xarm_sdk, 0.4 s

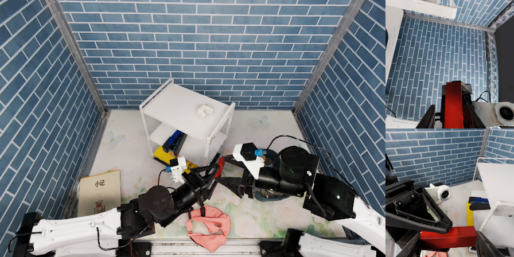R 145 -33 390, 37 89 -28, 93 -38 1, 63. L 143 -11 378, 61 -79 9, 6 16 99, 37. Camera -125 63 893, 64 -2 -77, -1 -100 1
right.set_servo_cartesian([145.2, -32.6, 389.6, 178.4, -73.8, 69.3])
right.set_gripper_position(582)
left.set_servo_cartesian([143.0, -11.1, 378.3, 84.7, 8.3, 36.8])
left.set_gripper_position(338)

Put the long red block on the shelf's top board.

right.set_servo_cartesian([144.6, -33.4, 391.1, 178.6, -73.8, 69.2])
right.set_gripper_position(483)
left.set_servo_cartesian([144.9, -12.0, 381.9, 84.1, 8.6, 37.2])
left.set_gripper_position(110)
